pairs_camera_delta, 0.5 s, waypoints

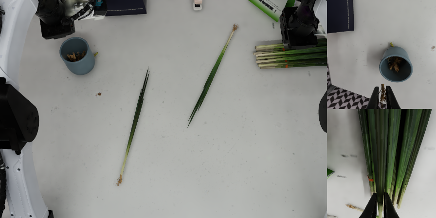R 318 -170 924, -1 28 96, 8 96 -27, 7. L -230 -195 864, 8 14 99, 18 97 -15, 12. Camera 876, -6 -35 -93

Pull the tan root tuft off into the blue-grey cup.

R: position x=+2 y=+2 z=+8 rotation rx=-0.1 ry=+1.0 rz=+0.1 grip=-1 | L: position x=-5 y=+17 z=+2 rotation rx=-4.5 ry=-0.7 rz=+1.3 grip=-2
